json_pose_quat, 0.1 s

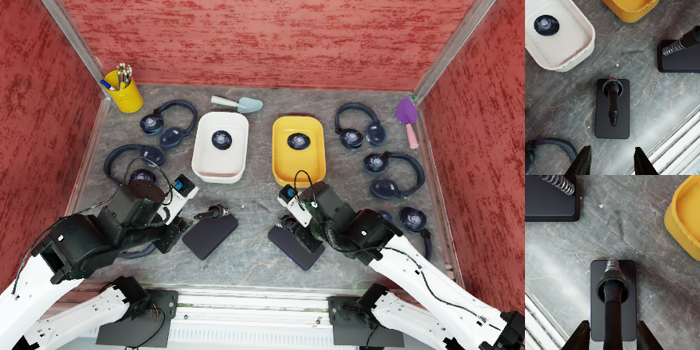R 185 -110 174, 30 35 -89, 76 -65 0, 33. L 169 158 251, 44 -36 -82, -64 -77 -1, 33. Camera -26 -18 901, 43 0 -90, 3 -100 1
{"right": {"position": [0.185, -0.110, 0.174], "rotation": [0.098, -0.882, -0.407, -0.216], "gripper": 0.033}, "left": {"position": [0.169, 0.158, 0.251], "rotation": [0.097, 0.897, -0.328, 0.281], "gripper": 0.033}}

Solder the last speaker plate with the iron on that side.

{"right": {"position": [0.178, -0.118, 0.178], "rotation": [0.093, -0.885, -0.408, -0.203], "gripper": 0.034}, "left": {"rotation": [0.097, 0.897, -0.328, 0.280], "gripper": 0.034}}
